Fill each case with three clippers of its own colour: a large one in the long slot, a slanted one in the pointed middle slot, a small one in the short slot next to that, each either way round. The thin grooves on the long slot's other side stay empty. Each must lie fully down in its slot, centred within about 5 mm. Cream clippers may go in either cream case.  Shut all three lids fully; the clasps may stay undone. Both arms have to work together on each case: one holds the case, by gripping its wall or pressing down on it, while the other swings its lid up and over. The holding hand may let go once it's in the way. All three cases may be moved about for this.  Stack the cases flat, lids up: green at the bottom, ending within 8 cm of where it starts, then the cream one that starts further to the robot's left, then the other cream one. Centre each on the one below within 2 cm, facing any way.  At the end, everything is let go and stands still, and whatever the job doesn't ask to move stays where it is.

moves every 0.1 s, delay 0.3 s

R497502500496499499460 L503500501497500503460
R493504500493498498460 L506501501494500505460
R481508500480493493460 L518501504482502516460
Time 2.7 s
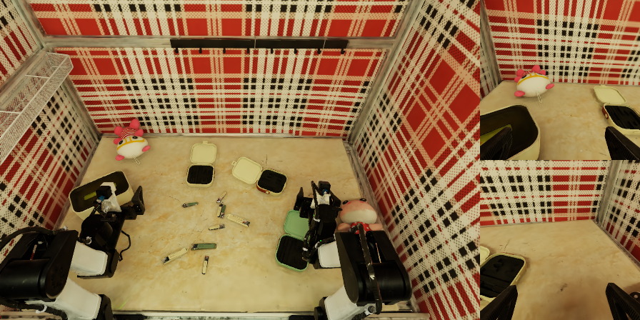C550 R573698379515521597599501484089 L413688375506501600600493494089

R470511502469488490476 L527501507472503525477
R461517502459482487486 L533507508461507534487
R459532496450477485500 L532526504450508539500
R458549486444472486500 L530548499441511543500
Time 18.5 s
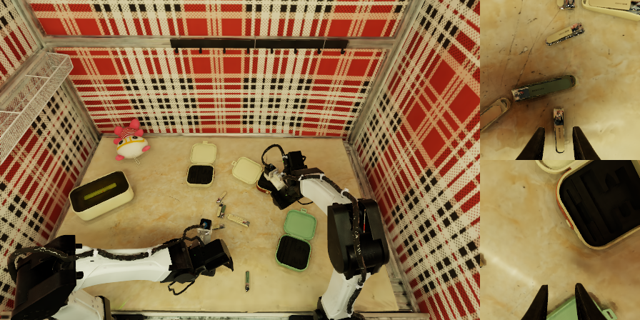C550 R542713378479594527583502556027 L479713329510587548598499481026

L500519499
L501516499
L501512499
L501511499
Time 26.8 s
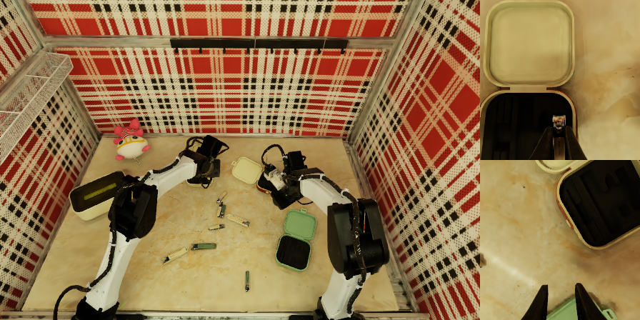C550 R542713378479594527583502556027 L476716416504583555600499495010

L501502501
L501506501
L500508500
L500506501
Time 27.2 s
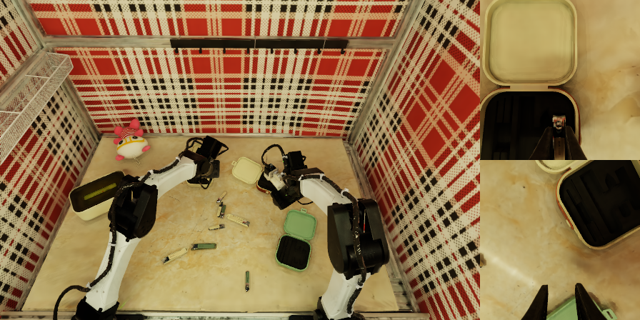C550 R542713378479594527583502556027 L476717416504584555600499495010

L500505500
L501502501
hold
hold
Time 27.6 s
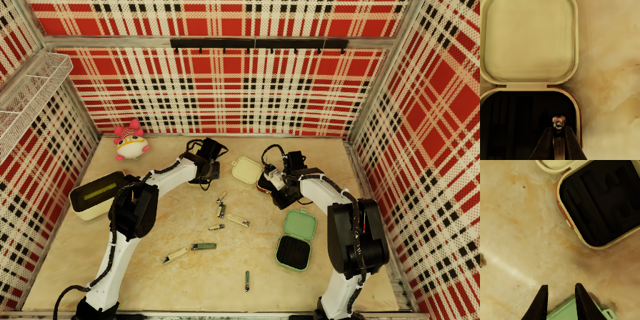C550 R542713378479594527583502556027 L476719416504583555600499495010

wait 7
R495500498500496501500 L500501500500501501514
R490500496499493501500 L500500500500501501505
R469499488498479503500 L500492499
R450499480496467505500 L500482500
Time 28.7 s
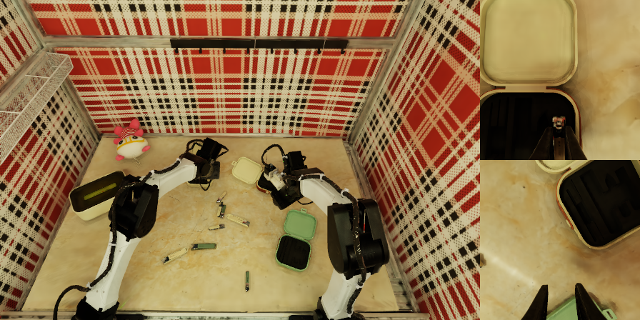C550 R542713378479594527583502556027 L476719416504583555600499495011

R433498474496456509500 L500475499
R428499469497451511500 L500469500
R427499466499449515500 L501458501502501496500
R427498465501448517500 L501449501503502492500
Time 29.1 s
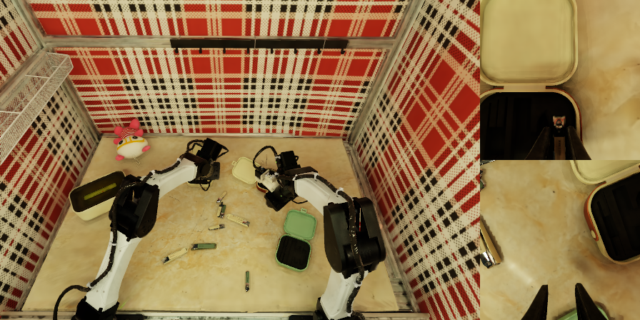C550 R532713375473594522570504572027 L476719416504584555600499494015

R428498466503449520500 L501452500506505483500
R428498467505451522500 L502451502511507475500
R443500472505461521500 L503454503512506476500
R456502478505470518500 L509457509513506479500
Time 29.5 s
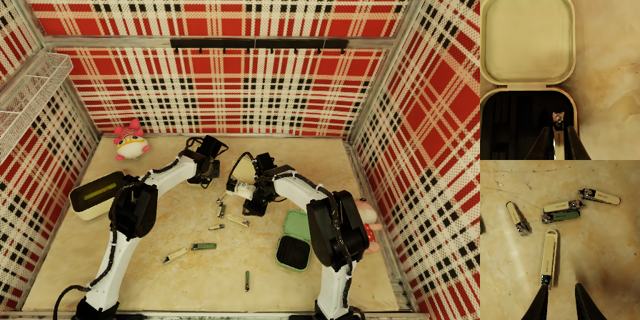C550 R509714368455589503526509596027 L476717415506585553600497493015

R475500487503482513500 L515461512512505485500
R486499494502490509500 L514464508510504489500
R493498498500495506500 L511464505509503493500
R495498498499497505500 L508465504508502494500
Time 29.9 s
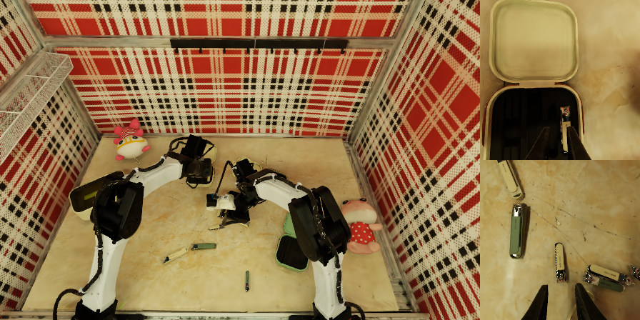C550 R491715360443581488486505599027 L473714415522581555598480490015

R497499497498498504500 L506466503507501495500
R497499497498498503500 L506466503507501496500
R498499497498498503500 L505468503506501497500
R498500497498499502500 L503477502505500497500
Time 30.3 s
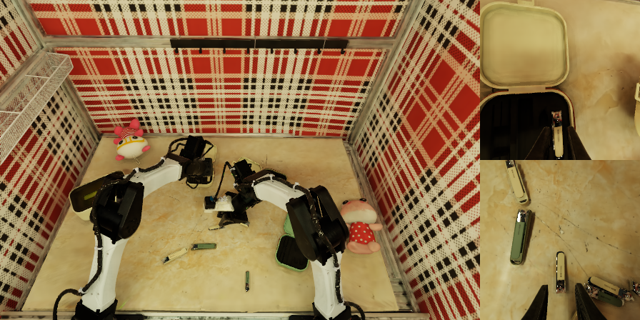C550 R489715360441579487481502598027 L475713415526579556596476488015

L501490501
hold
L500507498
L500507498
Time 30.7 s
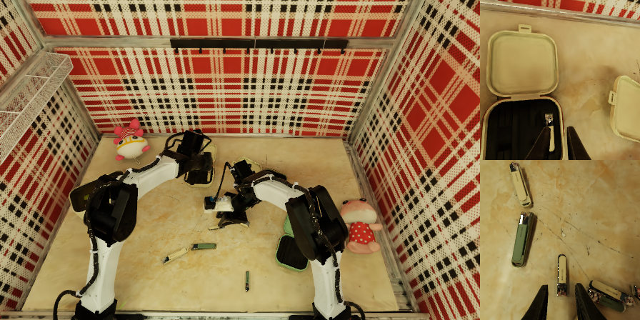C550 R488715359439578485479502598027 L476704417530574561595474486015

L499506499
L499505499
L499505499
L500505499
